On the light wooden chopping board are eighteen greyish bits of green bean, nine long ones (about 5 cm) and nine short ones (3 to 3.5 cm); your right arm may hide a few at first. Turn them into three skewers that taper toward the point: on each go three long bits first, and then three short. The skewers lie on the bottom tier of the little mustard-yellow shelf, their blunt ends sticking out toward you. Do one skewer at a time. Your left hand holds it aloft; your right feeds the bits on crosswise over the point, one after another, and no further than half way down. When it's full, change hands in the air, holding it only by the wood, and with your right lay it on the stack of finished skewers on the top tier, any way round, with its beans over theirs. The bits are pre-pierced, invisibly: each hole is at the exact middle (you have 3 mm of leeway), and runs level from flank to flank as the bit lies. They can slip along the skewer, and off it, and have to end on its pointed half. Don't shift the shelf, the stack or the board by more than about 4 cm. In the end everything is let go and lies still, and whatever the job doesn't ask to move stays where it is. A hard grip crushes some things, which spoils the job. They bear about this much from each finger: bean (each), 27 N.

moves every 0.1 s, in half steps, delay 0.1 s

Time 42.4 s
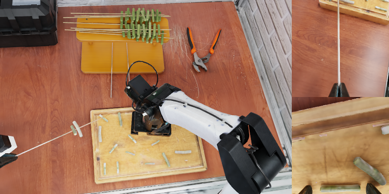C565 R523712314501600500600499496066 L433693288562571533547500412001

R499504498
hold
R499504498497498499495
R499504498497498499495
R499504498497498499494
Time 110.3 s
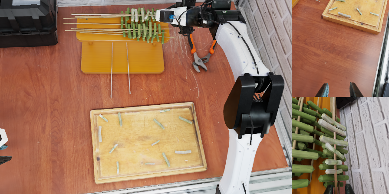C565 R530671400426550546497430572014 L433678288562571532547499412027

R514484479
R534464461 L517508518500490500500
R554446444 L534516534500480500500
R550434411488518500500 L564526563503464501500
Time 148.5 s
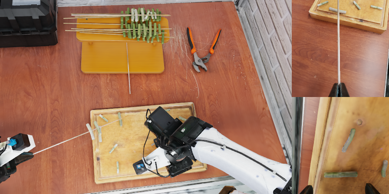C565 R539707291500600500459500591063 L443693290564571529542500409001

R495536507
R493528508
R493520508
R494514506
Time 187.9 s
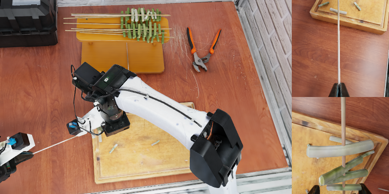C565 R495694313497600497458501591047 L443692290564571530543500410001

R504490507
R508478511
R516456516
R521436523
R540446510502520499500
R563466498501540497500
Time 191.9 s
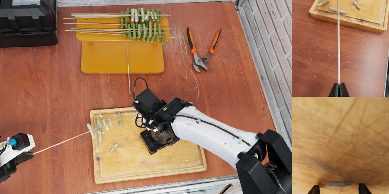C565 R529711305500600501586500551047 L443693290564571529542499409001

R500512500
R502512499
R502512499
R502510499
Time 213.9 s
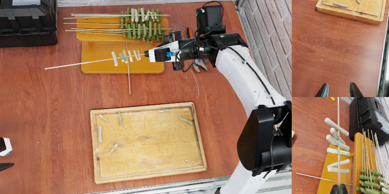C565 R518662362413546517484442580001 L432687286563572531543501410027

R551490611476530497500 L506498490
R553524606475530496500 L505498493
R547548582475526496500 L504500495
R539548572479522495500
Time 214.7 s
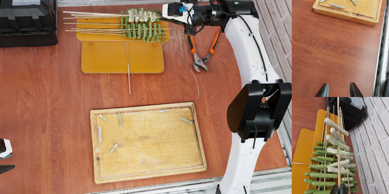C565 R528659387417547529499447585001 L433687285564571529542499409027

R516530516490510494500
R514528513491508496500
R511528512491508496500
R511528512491506496500
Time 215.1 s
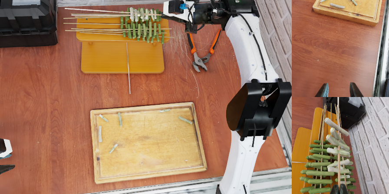C565 R528659388417547529500448586001 L433687285564571529542499409027

R511526512491506496500
R511526512493506495500
R511524508493506495500
R507514505496504497500
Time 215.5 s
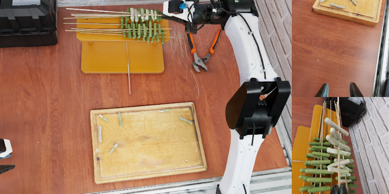C565 R529662389418549529501450587001 L433687285564571529542499409027

R504506503
R500504500
hold
hold
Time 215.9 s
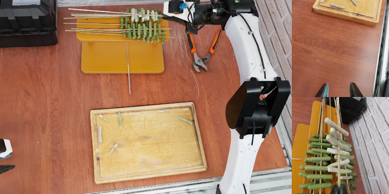C565 R530663389419550530502451587001 L433687285564571529542499409027

hold
hold
hold
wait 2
R500496500
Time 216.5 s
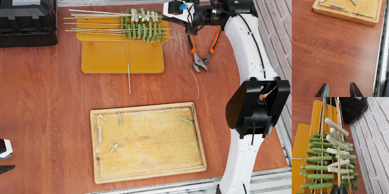C565 R530663389419550530502451587001 L433687285564571529542499409027

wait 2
R499496498
R499496498
R499496498
R499494498
R500494500
R497504499500500500507
R497512499
R495526498
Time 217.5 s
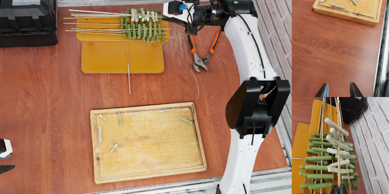C565 R530666389419551529502452588001 L433687285564571529542499409027

R492532498
R492522498
R492506502507500501500
R495490503509502500500
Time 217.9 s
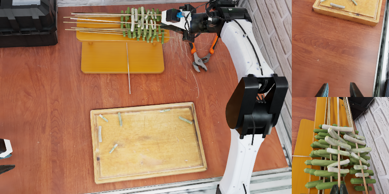C565 R530672388418550528502454589001 L433687285564571529542499409027

R496492502
R498492501
R497492499
R497492499
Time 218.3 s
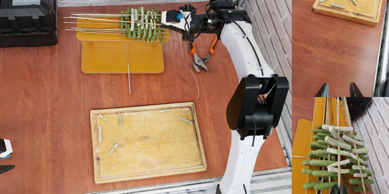C565 R530672389418549529503452588001 L433687285564571529542499409027

R497492499
R497492499
R497492499
R497492499
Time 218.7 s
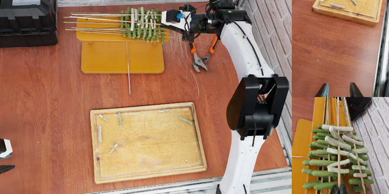C565 R530672389418550530503452588001 L433687285564571529542499409027

R497494499
R500494500
R500496500
R500496500
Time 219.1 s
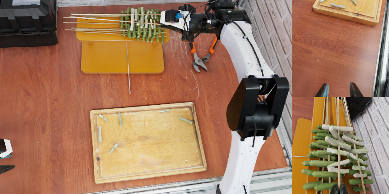C565 R529672389419551531503452588001 L433687285564571529542499409027

R500496500
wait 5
R500498500500498500515
R500496500500498500515
R500498500500498500509
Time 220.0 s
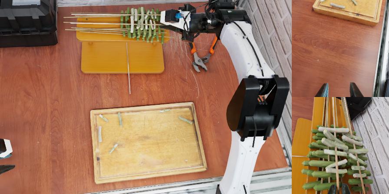C565 R529671389419550531503451587015 L433687285564571529542499409027

hold
hold
hold
R509494495
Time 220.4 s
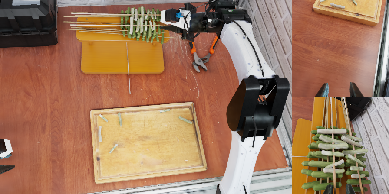C565 R529670389419550531503451587015 L433687285564571529542499409027

R519486489
R539468476 L518504516500492500500
R558446464 L538508532500482500500
R557448446488520502500 L569514560502466499500
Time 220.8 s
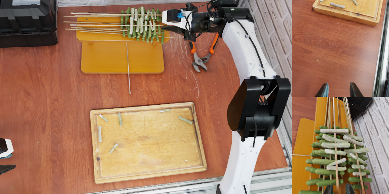C565 R535668386420552530503453588015 L437689285562573528542499409027

R543456429479538503500 L585514590503448496500
R527478408462560502500 L598514622503428494500
R525494416455576497500 L607516651501410493500
R527518428450586495500 L624516674505396493500
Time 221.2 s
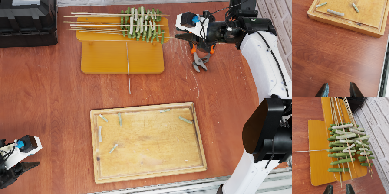C565 R540662371428557538521466592015 L450693289558575531549498413027

R533540439445594496500 L640508695514384492500
R537568443443598497500 L651502711520374491500
R541586446443602495500 L654492717530370488500
R541594446443604495500 L651466723542372482500
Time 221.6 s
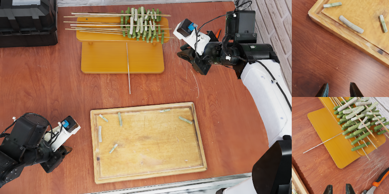C565 R543669357448572546556489582015 L471707304535586538574499433027

R541592446444604494500 L637448715549380478500
R545590444446606493500 L626450693545394478500
R545592437445606491500 L619478665534406484500
R547594427442606490500 L598502629525424491500
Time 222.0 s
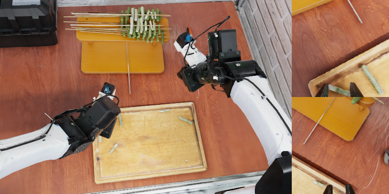C565 R546681348471586541587505550015 L496705333515577562597501475027

R546596421442604490500 L575518605519438497500
R545598416442604490500 L546516575513452500500
R544604413440604490500 L532512558513462502500
R541602416441594489500 L517506539511472503500
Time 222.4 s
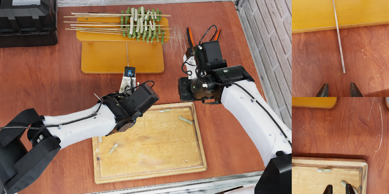C565 R549692337488596526599511504015 L508709346501575567600499499027

R537594421446586488500 L511502528511480503500
R530574434458568489500 L501500518509486504500
R525560445466554489500 L500496516509490504500
R521546459475538488500 L501494515511492503500
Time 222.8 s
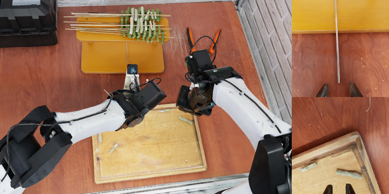C565 R552701329495600507594507468015 L509710348497575566600500505027

R519538464481528490500 L502494517511494503500
R517532473485518490500 L502494517511494503500
R516528475488512491500 L504496516511494503500
R516526480488508491500 L503496514511496503500
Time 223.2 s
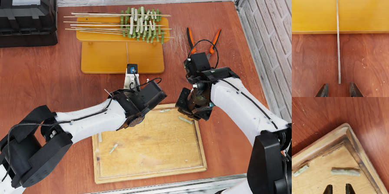C565 R553703327496600504591505459015 L509710349495574567600501506027

R515526481488506491500 L503494510508496502500
R515526481488504491500 L502494508506498499500
R515524481491504491500 L504494507
R514520483493502492500 L502496504
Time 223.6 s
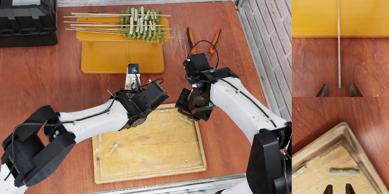C565 R553705326498600501590502457015 L510710350493571570600502508027

R510512490494502494500
R505504497
hold
hold
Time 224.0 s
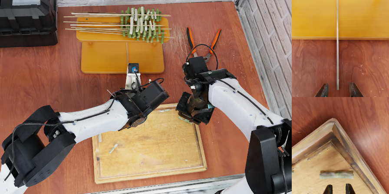C565 R555707324501600498590498456015 L510709350494571570600501508027

R499496503 L498502496
R497496504 L498502496
R497496504
R497496504 L498502496
R497496504
R497496504
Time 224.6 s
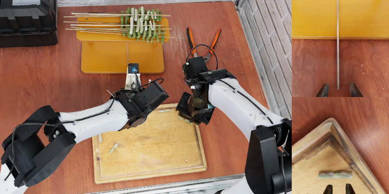C565 R555706324501600498590498456015 L510710350494571570600501508027

R497496504
R499498503
hold
hold
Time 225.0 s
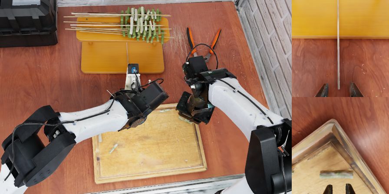C565 R555706324501600498590498456015 L510710350494571570600501508027

hold
R498504501501500502540 L500508512
R496508502501502502540 L498518522
R495516503501504502530 L499528523
R493524504501506502510 L499538523
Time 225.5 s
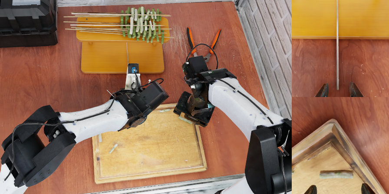C565 R555706325501600499590499456059 L510710351495571570600499508027

R494532501500506500506 L499540519
R495538498 L501536511
R495534496 L502524508
R498530496 L502520508
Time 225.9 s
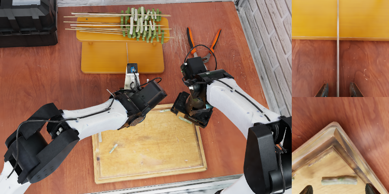C565 R554709325501600499589499454064 L510713352495571570600499509027

R498522496 L501520506
R498520496 L498520505498502505500
R500518496 L498520505498502505500
R499518494 L498520505498502505500
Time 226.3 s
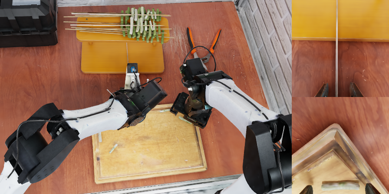C565 R554710326501600500588499453064 L510713352495571571600499508027

R501516493 L498516505
R500516491 L501506506
R501514493 L501498506
R499508498 L502498504
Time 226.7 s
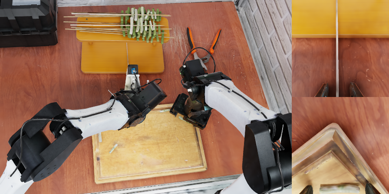C565 R554712325501600498588499453064 L510716353494571570600501507027

hold
hold
hold
R499502498500500500495 L500498500500500500472
R499502498500500500495 L500498500500500500472
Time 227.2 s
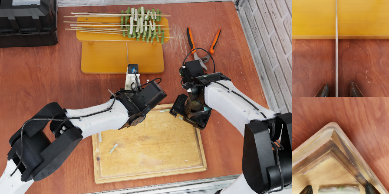C565 R554712325501600499588499453063 L510716353494571570600501507010

R500502500500500500494 L500498500500500500490
R502502499500502500494
R503502496500502500494
R503502496500500500494
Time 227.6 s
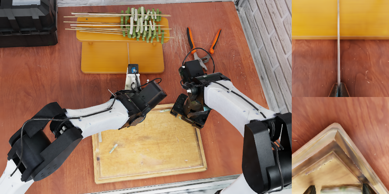C565 R553712325500600499588499453054 L510715353494571570600501507001

R503502496498500501494
R503502496498500501494
R503502496498500501494
R500502496498500501495
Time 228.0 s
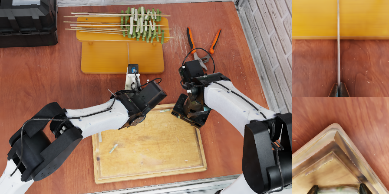C565 R553712325501600500588499453047 L510715353494571570600501507001

R500502496
R500502496
R501502497
R501482497498500501507 L499488503
R501462497 L498476505
R494438494498490501500 L498452505
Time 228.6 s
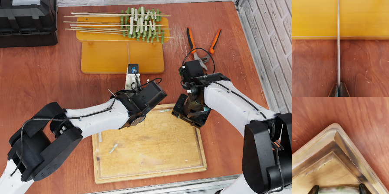C565 R554711324501600498588498453047 L510714353494571570600501508001

R487416493500482500500 L497434504
R485420497504452503500 L499414485
R483434493504422503500 L502396470
R487454489501402502500 L504398436
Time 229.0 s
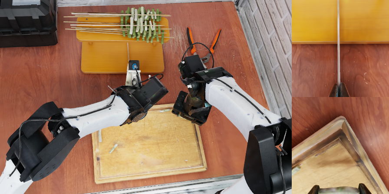C565 R552704324501600499594499467046 L509709353492572569600504508001

R486462492500390500500 L510412410503500494499
R485460497504384503500 L507432371
R482458501505382504500 L494452346
R482456501506382503500 L464464351503510501499
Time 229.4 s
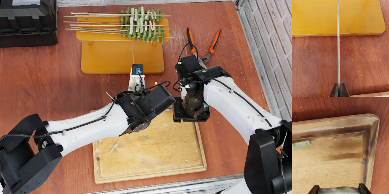C565 R550703321502600496597499524046 L513698333497573569600502502001

R481454499506380503500 L444464364504524500499
R481454499507380505500 L420468382505540497499
R481454499507380505500 L425466400507552492499
R479454500505380504500 L432472400506564490499
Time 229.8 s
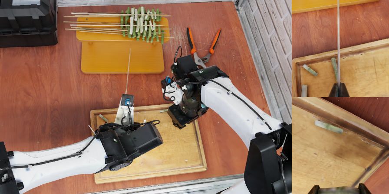C565 R549701320502600497575501567046 L499696314505573568599505488001

R478454498505380504500 L444478396505572488499
R478456498505380504500 L449482393503576489499
R481458494505380504500 L448486392502578492499
R481456494505380504500 L446488388502580495499
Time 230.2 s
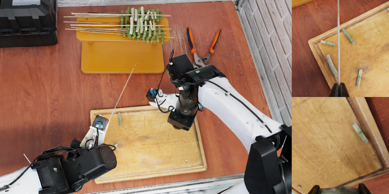C565 R546699319502600497528502596046 L485694298529572563590502456001

R479454495506380506500 L440496382501580497499
R479456495505390504500 L439506388500574500499
R483458493505398504500 L440518394498568505499
R486460496503418505500 L451526410497556511499
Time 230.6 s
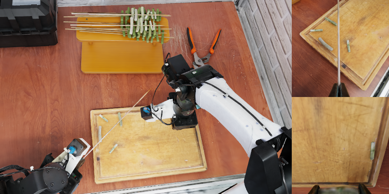C565 R544697319502600498477502597046 L475689283554566552570498429001

R491462496503434505500 L460530426495546512499
R492464498505454504500 L470534446493534513499
R494468497504466503500 L478530460494526510499
R494468497504478503500 L487524473495516507499
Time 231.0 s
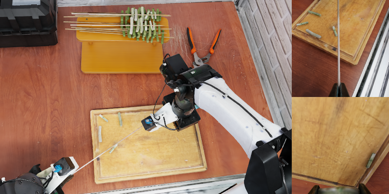C565 R543696319502600498453502588046 L470690275559569542557501418001

R496468497502486504500 L495518482495510503499
R496468497503490505500 L500514487496508500499
R497470499505492504500 L501510490499506498499
R496470497505494504500 L502508492
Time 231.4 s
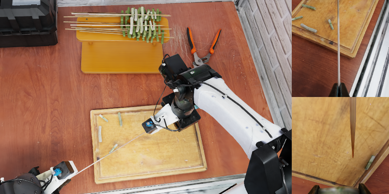C565 R543695318502600498449502586046 L469692274558571539555501416001

R497474499502496504500 L502508492
R496484497 L502506495
R498496496 L504502495
R499502494 L505498497
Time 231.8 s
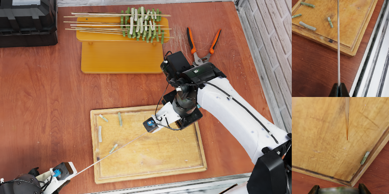C565 R543692319501600500448500585046 L469693273559571538554501416001

R498504496 L504498500
R497504499 L504496500
R497504499 L503496501
L504496503
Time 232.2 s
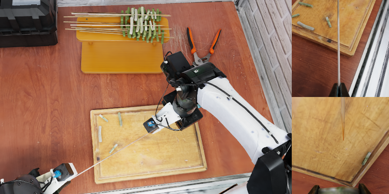C565 R543692318500600499448501585046 L469693273559571538553500415001

L502496504
hold
hold
hold
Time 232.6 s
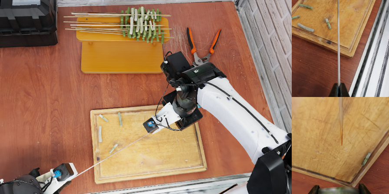C565 R543692318500600499447501585046 L469693273560570538553500415001

hold
R483502493
R467500486
R458498482500500500500
R462498484
R473498492
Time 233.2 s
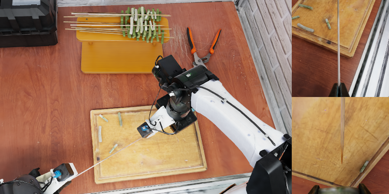C565 R537691315500600499444501583047 L469693273560570538553500415001

R481498499
R490498503
R496498505
R497498504
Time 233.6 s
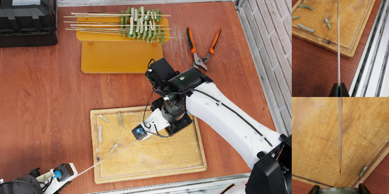C565 R535691314500600499446501584047 L469693273560570538553500415001

R497498504
R497498504
R497498504
hold
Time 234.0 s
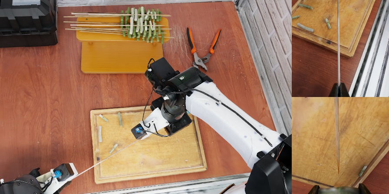C565 R535691315500600500447500585047 L469693273560571538553500415001

hold
hold
hold
hold
